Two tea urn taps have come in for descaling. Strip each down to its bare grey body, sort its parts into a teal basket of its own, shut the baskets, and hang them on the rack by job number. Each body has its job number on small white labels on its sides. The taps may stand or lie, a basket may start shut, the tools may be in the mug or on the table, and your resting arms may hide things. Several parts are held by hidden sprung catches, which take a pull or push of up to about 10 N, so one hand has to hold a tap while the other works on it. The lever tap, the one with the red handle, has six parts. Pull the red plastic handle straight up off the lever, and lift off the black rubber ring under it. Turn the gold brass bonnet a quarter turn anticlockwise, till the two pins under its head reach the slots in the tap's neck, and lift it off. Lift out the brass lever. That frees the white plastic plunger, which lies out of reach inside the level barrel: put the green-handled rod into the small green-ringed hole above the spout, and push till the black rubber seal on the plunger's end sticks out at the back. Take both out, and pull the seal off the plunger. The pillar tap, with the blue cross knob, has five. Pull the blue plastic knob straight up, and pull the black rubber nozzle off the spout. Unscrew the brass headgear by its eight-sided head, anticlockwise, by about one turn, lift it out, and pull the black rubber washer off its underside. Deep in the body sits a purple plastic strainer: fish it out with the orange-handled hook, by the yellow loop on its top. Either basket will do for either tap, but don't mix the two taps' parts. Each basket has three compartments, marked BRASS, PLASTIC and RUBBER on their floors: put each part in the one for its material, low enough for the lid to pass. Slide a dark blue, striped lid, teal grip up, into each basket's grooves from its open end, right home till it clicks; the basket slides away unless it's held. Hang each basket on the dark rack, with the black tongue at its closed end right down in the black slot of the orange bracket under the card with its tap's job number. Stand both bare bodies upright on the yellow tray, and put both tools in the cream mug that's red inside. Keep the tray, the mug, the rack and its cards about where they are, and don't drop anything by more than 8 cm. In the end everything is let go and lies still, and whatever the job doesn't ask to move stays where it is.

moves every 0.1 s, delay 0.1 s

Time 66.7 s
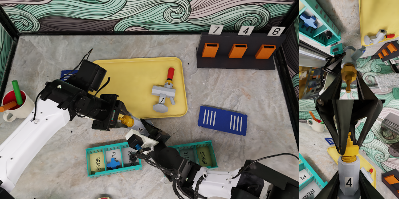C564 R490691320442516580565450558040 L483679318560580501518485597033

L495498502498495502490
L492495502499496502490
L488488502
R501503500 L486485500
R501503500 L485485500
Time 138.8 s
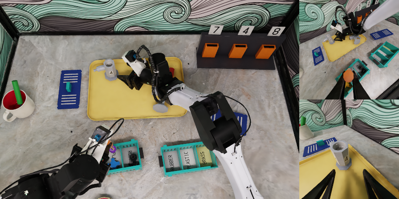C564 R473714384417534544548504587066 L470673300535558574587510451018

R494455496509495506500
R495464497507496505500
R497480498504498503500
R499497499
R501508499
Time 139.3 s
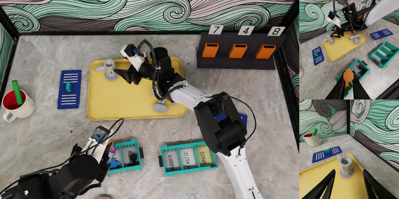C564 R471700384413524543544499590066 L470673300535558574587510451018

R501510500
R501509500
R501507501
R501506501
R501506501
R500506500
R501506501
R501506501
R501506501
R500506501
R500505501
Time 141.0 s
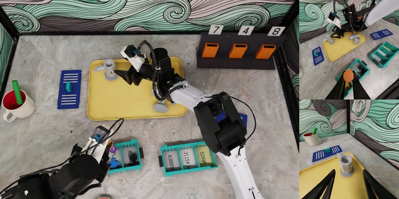C564 R472702383413525542544500590066 L470672300536558574587509451018

hold
R500497500
R500497500
R500497500 L501504499
R500497500 L503509499
R500497500 L504514498
R500497500 L504519498
R500498500 L502518498
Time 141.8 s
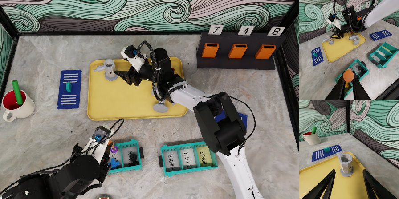C564 R472703383413526542544500590066 L471673300537557573586509450018

R500497500 L499513500
R500498500 L498514502
R500497500 L498520502
R500498500 L497527501
R500498500 L497528501
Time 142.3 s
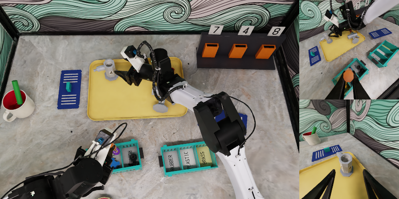C564 R472703383413526542544500590066 L472678299537558573586508450018

R500498500 L498525502
R500498500 L499521502
R500498500 L499518502
R500498500 L499513502
R500498500 L498513501
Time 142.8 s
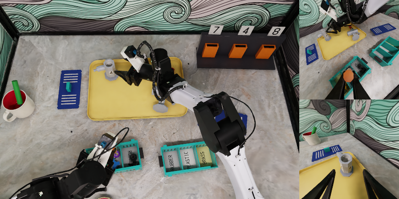C564 R472703383413526542544500590066 L472685299537558573586509450018

R500498500 L497514501
L497516501
L496517501
R500498500 L497515501
L497512501
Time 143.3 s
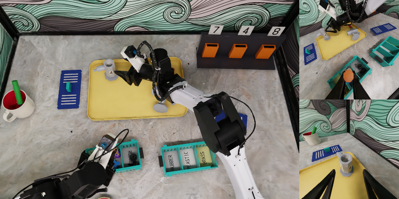C564 R472703383413526542544500590066 L472687300537557573586508450018

R500498500 L496510501
L496509500
L496509500
R499498500 L495510500
L495510500
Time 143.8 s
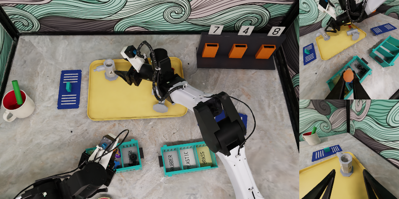C564 R472703383413526542544500590066 L473688300537557573586508450018

L496508500
L498504500
hold
hold
hold
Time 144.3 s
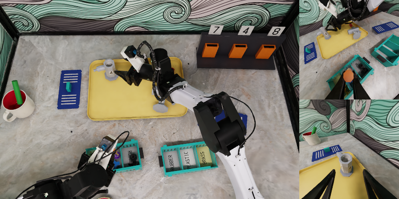C564 R472703383413526542544500590066 L472690300535557574587509451018

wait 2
L501502502
L502503504
L503504506
L504504506
L505503507
L506502506
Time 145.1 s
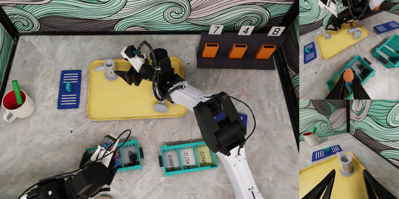C564 R472703383413526543544500590066 L472691301534557575588510453018

L504503504
L503503501
L502503499499503501490
L502502499499503501490
L502489499
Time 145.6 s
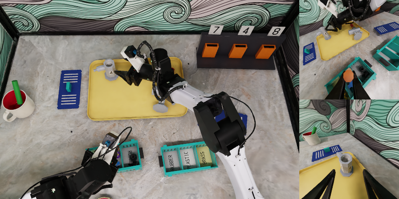C564 R472703383413526543544500590066 L473692303534557575588510453018

L502477499
L501464499
L502454500
L499455499
L497460498
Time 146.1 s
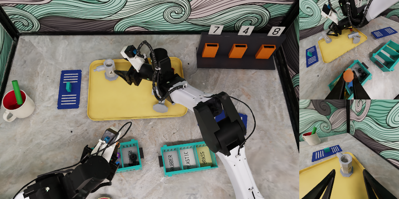C564 R472702383413525543544500590066 L475682303536556575587509452018

L496476497498501503490
L495488497498501503490
L496499497497501503490
L497499498498501502490
L498497499
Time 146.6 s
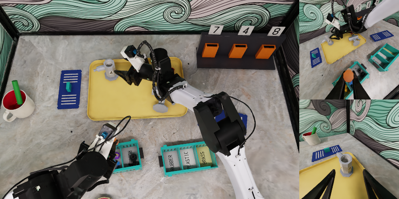C564 R472702383413525543544500590066 L474675303535557574587509452018

L499495499
L500494500
L501494500
L501496500
hold
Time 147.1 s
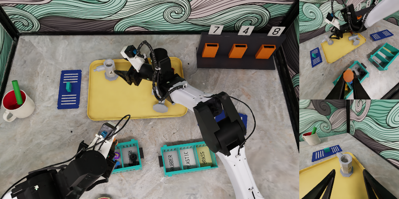C564 R472702383413525543544500590066 L474674303535558574587509451018

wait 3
L489487515501500502490
L477476530502500503490
L469473535503500504490
L472480527503504505490
L477489519501507506490
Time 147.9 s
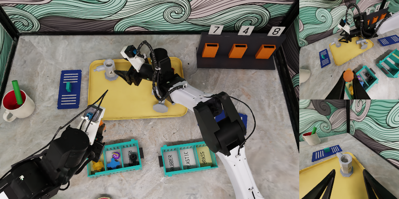C564 R472702383413525543544500590066 L464666313529556578590511458018

L476493516500508506490
L473492517501507505490
L474493517501508505490
L474496516501508505490
L474497516501509504490
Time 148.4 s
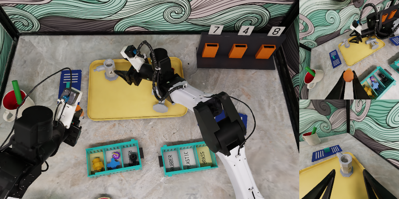C564 R472702383413525543544500590066 L448662321525557578589518459018

L474497515502508504490
L473498514502509503490
L473498513503509503490
L472499514503508503490
L473500513503509503490
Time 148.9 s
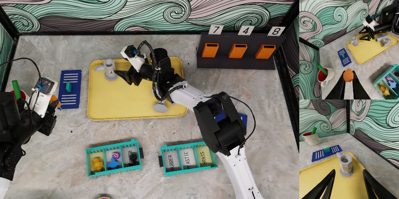C564 R472702383413525543544500590066 L431662328521558579589523460018

L473500513504509503490
L471500512505508503490
L471502511505508503490
L470502511506508503490
L469502512506508503490
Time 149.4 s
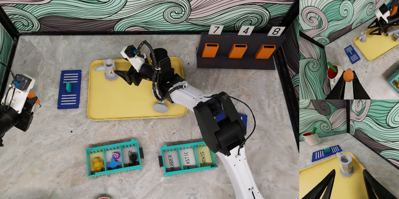C564 R472702383413525543544500590066 L414665331519559578587526459018

L469505509507508503490
L470507507507508503490
L473508505507508503490
L484506505506508502490
L489506503505507502490
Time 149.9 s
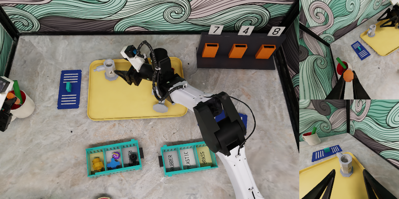C564 R472702383413525543544500590066 L398669333517558580586531459018

L492506501505507501490
L491508500504505500490
L492511500503505499490
L497511500503505499490
L499511499502505498490
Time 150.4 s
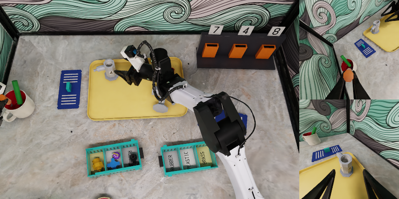C564 R472702383413525543544500590066 L391671332516556581583537459018

L500512499502504497490
L500514498501504496490
L501515498501504496490
L502514498501504496490
L505513499501504496490
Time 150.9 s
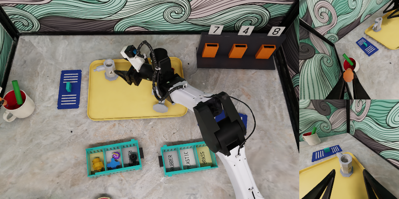C564 R472702383413525543544500590066 L388672332515555582582539459018

L507511499500504496490
L507510499500503495490
L508510499500503495490
L508510499500503494490
L508510499500503494490
